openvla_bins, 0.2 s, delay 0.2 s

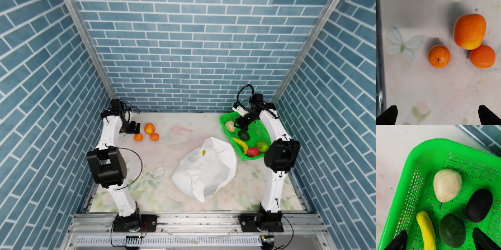R 325 -17 975, -26 26 93, 78 -51 36, 74. L -334 36 902, -3 32 95, 100 2 2, 93. Camera 889, 2 -64 -77

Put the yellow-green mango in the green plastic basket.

94 143 116 127 99 88 201 128 128 128 128 128 128 255
